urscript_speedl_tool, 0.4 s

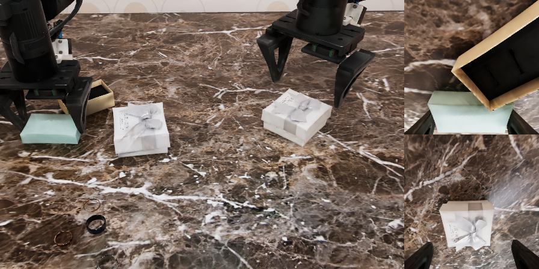R 146 320 484, 0 100 -2, 75 -1 -66, 95. L -222 377 469, 0 100 -1, 100 0 -1, 80. Camera 397, 0 65 76, 100 1 0

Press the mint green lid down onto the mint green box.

speedl(in_tool([0.000, 0.000, 0.000, 0.00, 0.00, 0.00]), a=5) # right
rq_move(0) # right
speedl(in_tool([0.067, 0.053, -0.150, 0.20, 0.19, -0.57]), a=5) # left
rq_move(45) # left
